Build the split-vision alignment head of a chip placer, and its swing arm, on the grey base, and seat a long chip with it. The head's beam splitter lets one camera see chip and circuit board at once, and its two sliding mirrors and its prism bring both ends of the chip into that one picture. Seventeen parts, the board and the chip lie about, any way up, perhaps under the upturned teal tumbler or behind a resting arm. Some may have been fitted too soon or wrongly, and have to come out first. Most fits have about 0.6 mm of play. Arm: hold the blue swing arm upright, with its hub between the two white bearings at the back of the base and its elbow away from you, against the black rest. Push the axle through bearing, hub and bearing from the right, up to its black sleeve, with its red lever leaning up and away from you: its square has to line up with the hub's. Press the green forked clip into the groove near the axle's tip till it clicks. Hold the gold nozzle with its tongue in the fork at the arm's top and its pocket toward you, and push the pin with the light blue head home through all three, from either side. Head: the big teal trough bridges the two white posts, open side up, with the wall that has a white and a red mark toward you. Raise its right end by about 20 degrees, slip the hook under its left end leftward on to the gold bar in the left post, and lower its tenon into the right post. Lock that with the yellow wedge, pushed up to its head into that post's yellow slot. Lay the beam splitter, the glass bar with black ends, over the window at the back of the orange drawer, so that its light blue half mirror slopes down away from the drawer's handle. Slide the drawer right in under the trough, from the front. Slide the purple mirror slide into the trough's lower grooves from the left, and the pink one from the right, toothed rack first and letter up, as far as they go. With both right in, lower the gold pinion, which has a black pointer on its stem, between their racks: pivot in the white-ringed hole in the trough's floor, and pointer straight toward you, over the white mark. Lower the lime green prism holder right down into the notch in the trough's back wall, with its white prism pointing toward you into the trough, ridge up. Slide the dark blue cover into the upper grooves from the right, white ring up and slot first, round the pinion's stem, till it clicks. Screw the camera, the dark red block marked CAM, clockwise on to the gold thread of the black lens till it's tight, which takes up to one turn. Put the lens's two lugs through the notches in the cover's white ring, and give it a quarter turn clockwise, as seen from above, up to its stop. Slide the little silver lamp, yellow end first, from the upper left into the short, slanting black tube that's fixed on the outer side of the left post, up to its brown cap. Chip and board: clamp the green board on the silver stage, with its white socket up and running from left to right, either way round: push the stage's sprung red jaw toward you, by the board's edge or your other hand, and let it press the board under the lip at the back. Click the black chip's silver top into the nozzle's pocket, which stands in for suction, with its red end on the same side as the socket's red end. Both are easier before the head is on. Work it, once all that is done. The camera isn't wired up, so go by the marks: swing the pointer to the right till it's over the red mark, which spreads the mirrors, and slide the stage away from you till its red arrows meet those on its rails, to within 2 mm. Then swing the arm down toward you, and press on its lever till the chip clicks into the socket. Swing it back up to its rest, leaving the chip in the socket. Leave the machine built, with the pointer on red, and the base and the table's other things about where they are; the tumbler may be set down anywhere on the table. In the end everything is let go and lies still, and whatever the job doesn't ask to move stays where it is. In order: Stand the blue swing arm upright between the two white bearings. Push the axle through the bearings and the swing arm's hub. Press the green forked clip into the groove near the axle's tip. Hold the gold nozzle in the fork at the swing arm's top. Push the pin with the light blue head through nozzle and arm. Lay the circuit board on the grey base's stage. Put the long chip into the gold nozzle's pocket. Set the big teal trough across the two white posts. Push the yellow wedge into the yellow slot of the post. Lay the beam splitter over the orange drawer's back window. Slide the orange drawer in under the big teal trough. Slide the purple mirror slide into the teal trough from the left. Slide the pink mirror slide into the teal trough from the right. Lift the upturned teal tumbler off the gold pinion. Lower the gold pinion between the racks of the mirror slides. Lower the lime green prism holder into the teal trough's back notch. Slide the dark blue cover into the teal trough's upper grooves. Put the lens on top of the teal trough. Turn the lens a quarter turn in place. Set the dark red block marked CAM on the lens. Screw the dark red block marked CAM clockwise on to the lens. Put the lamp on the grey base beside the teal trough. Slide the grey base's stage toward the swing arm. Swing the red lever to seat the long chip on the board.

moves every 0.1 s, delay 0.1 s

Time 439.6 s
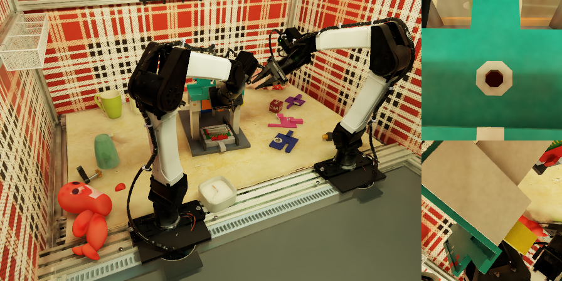C535 R540607484415550481550562440017 L508619471480569570597503525030

R529517528504499486509 L506488471
R529518526503498485505 L505491462495501499500
R530518526503498484505 L501505463491502502500
R530519526503499484505 L495519466486502505500
R530519526503499484500 L490529471484502507500
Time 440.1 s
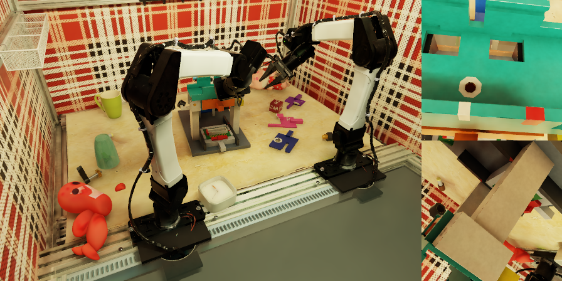C535 R550613498424563486558556440028 L513607469483560578596491527030

R531519526502499484505 L491530473484503507500
R531519528502499484505 L492529474484504507500
R531519528502499484500 L492529474484504507500
R531519528501499483505 L492528476484504506500
R531519528501499483505 L493526478486504506500
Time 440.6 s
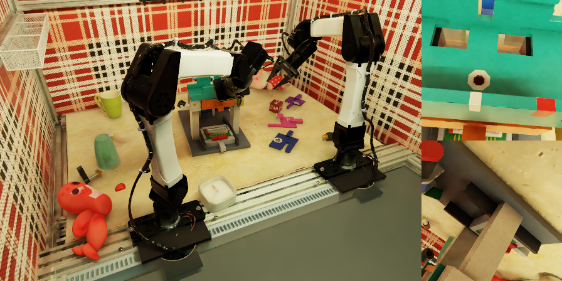C535 R561619511435576490565548441035 L512608467481561577596493528030

R531519528501499483500 L494521481488504505500
R532519527501500483505 L495514486491502504500
R533519528501500483505 L495507491495501503500
R533519528500500483500 L497503496497500502500
R533519528500500483505 L498501498
